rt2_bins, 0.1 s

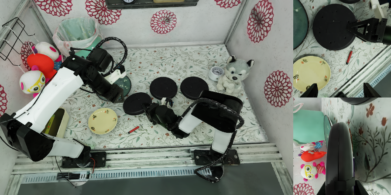R 245 18 58, 70 62 -36, -27 -24 -93, 32. L 207 138 220, 11 -34 -93, -59 -78 22, 64. Camera -198 -1 832, 55 1 -84, -1 -100 -2

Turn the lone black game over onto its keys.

0 128 128 127 128 127 128 100 128 128 128 128 128 128 144
